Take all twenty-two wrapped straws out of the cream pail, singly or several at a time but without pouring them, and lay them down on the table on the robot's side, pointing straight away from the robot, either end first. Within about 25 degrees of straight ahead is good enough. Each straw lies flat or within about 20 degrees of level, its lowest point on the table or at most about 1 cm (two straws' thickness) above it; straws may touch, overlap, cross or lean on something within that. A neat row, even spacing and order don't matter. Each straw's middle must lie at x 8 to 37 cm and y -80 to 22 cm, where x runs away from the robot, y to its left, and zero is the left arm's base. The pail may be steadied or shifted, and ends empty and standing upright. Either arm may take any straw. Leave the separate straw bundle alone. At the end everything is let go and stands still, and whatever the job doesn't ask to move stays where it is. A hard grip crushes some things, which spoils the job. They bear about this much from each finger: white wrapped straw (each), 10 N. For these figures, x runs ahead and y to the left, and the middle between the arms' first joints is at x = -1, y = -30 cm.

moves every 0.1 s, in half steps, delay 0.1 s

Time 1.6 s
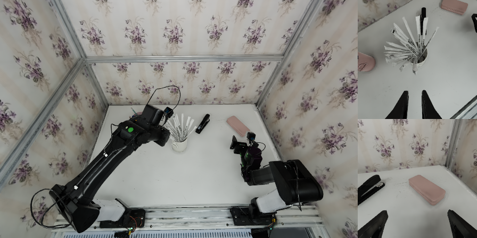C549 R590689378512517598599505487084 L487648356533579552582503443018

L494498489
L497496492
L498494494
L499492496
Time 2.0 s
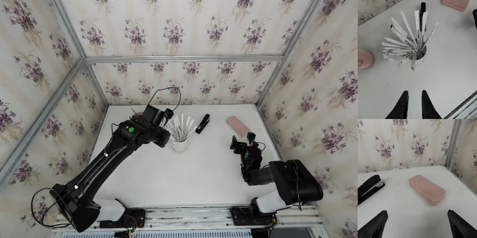C549 R590689378512517598599505487084 L486649355532580550583502444018

L500492497
L502496499
hold
hold
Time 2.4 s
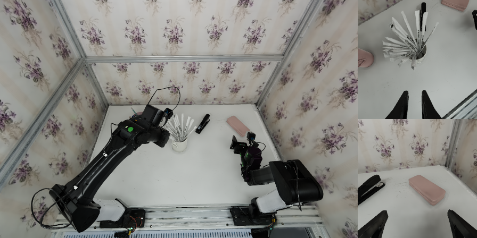C549 R590689378512517598599505487084 L486648355532580550583501444018

L516506525500490497500
L531512552500478497500
L555522591502464496500
L568528621504450495500
L571530639507440492500
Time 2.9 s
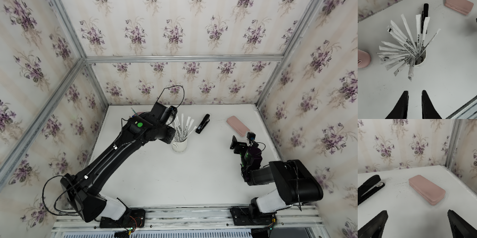C549 R590689378512517598599505487084 L493651362529582550587499451018

L566528645508434491500
L552534636511436492500
L539544626510442493500
L517552597508454497500
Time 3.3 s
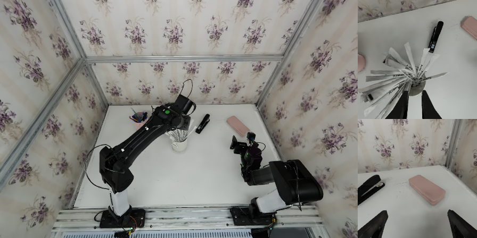C549 R590689378512517598599505487084 L506658383516581557597497477018

L504552579506464498500
L493532548507476500500
L491512532507484500500
L490498523507490500500
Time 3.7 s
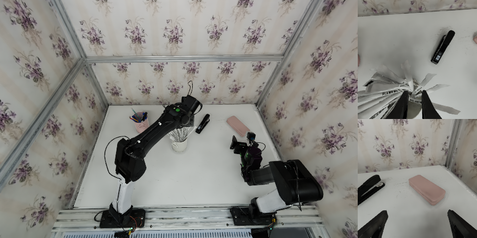C549 R590689378512517598599505487084 L509666392508581559600496491018

L490498517506492501500
L490500517507494502500
L489502516505494504500
L491504514504494502500
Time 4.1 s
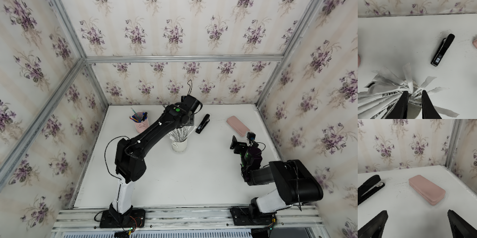C549 R590689378512517598599505487084 L509665393508579560600495493018

L492506509
L495508506
L497508502
L498508501
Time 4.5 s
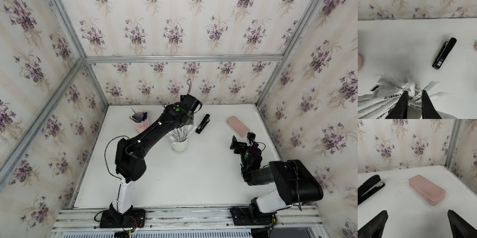C549 R590689378512517598599505487084 L508665394506578562600496496018

L499506498
L499504498
L500504497
L500504497
L500504497
L500504497
L500504497
L500504497
L500504497
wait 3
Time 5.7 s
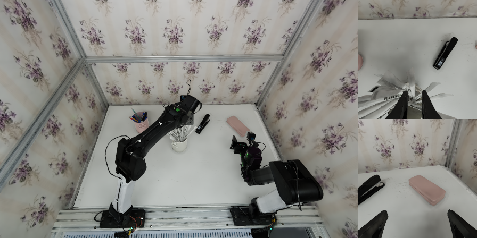C549 R590689378512517598599505487084 L508666394506578562600496496018

hold
L498510507
L496520515
L496532528
L499540538
L502540539
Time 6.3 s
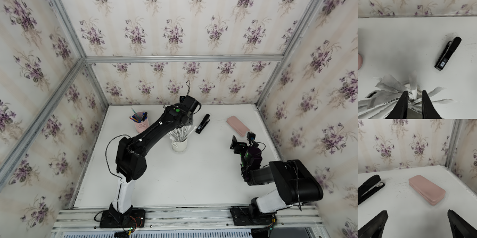C549 R590689378512517598599505487084 L507669396504579561600496497018

L508536534
L510518523502506499489
L511502514503506498489
L509494508503506498500
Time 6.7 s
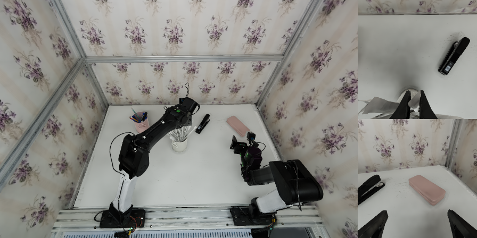C549 R590689378512517598599505487084 L506676400504580560600497498008

L506490508503506498500
L506492508503506498500
L508492507
L505492506
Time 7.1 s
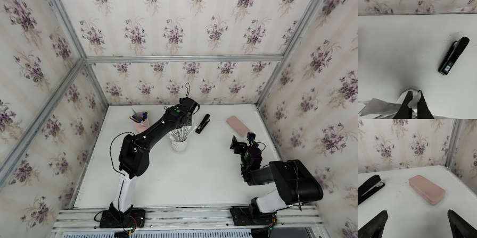C549 R590689378512517598599505487084 L507676401505579560600497497006

L504494505
L502494503
L501494502
L501496502
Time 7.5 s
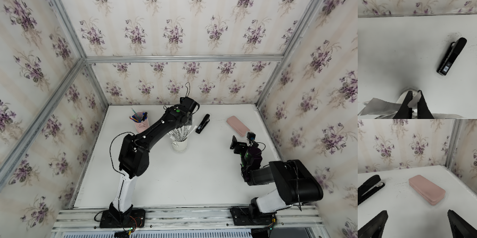C549 R590689378512517598599505487084 L507676401506579561600496495006

L500496500
L500496500
hold
L500496500
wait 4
L499480506
L498466511503498500500
L498434517508498501500
L493424518511498504500
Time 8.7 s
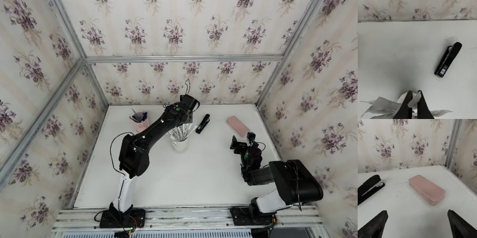C549 R590689378512517598599505487084 L508670403508577564600494495006

L488412501516498508500
L485404486523498510500
L483396458530498513500
L481368432540498510500
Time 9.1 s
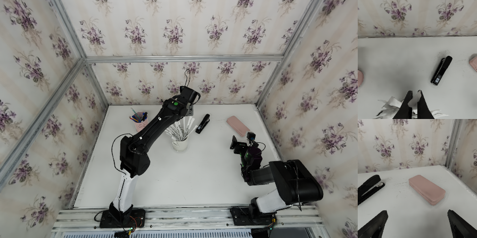C549 R590689378512517598599505487084 L508657406507570571600495495006

L485340414550500507500
L487326412557498503500
L498346414550500503500
L507376412539502506500
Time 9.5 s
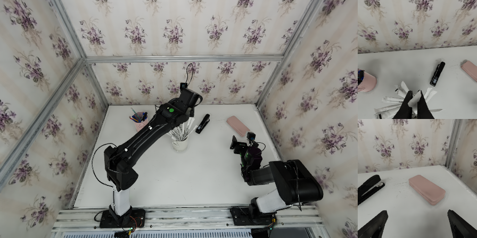C549 R590689378512517598599505487084 L507636392508553584600498492006

L531428402516510511500
L547466390498518514500
L527510392479526518500
L497536400467530520500
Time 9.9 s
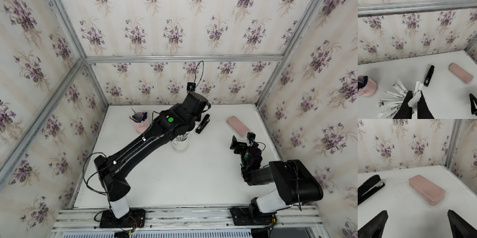C549 R590689378512517598599505487084 L515623377515545588598501483006

L442574419457534520500
L403594430453540520500
L379606438450544520500
L385602443452550516500
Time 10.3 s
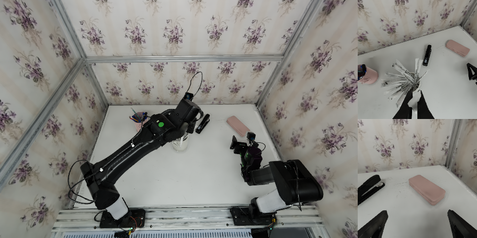C549 R590689378512517598599505487084 L506633367522562575595505468006

L418592444457550512500
L442584446463548510500
L478554454474538505500
L497530462484528502500
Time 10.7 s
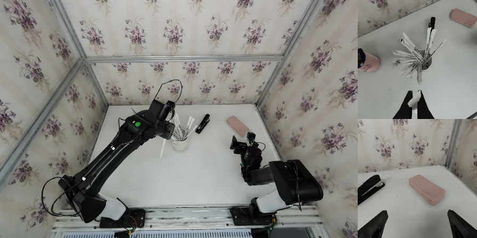C549 R590689378512517598599505487084 L489646363528577557588503453006

L507510470490520500500
L502506476494512499500
L497506480496508501500
L497504482496504501500
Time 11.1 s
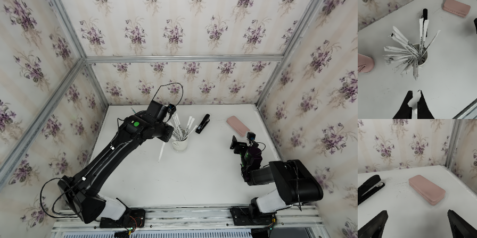C549 R590689378512517598599505487084 L490648361532579552584501445006

L496504485
L497504490
L498504494
L498502497
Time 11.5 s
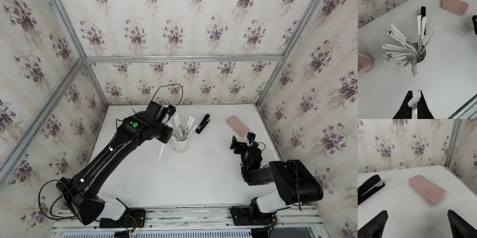C549 R590689378512517598599505487084 L489648359533580550583501444006

L500502500
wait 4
L477520500491492504500
L455542496480482507500
L421574491466470511500
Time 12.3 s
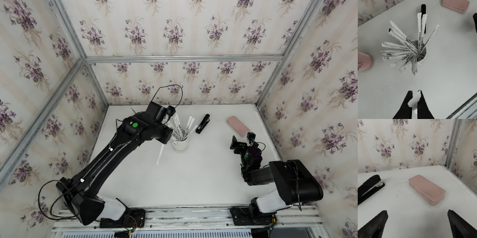C549 R590689378512517598599505487084 L488650359532581549584500445006

L400594487452460513500
L398610484446454515500
L404618482444454515500
L427640479439454515500
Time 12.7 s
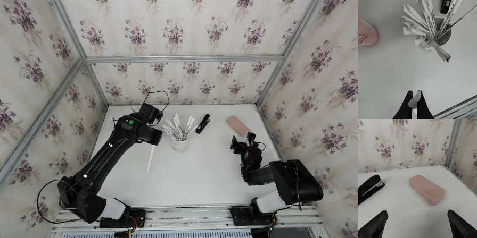C549 R590689378512517598599505487084 L472662358517591537593497463006

L443648480439452515500
L461652484444454515500
L469652488446454515500
L478640497461462512500
